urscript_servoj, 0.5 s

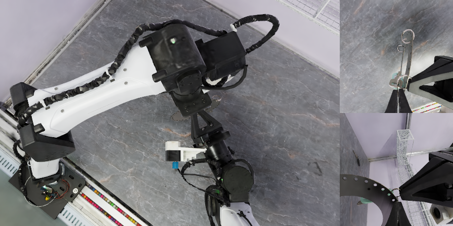R joints 39 114 44 79 -22 -80, 346 57 185, 48 87 15, 2 -18 98, 2. L joints -34 118 128 -91 -3 -5, 352 84 209, 14 -4 -99, -48 -88 -3, 1. Camera 169 7 769, 22 16 -96, 58 -81 0
servoj([0.6772, 1.9850, 0.7757, 1.3727, -0.3824, -1.3956]) # right
rq_move(250) # right
servoj([-0.5916, 2.0571, 2.2342, -1.5868, -0.0445, -0.0846]) # left
rq_move(251) # left

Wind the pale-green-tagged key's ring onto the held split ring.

servoj([0.6773, 1.9972, 0.7805, 1.3265, -0.3878, -1.3941]) # right
rq_move(255) # right
servoj([-0.5881, 2.0999, 2.2986, -1.6087, -0.0135, -0.0739]) # left
rq_move(255) # left
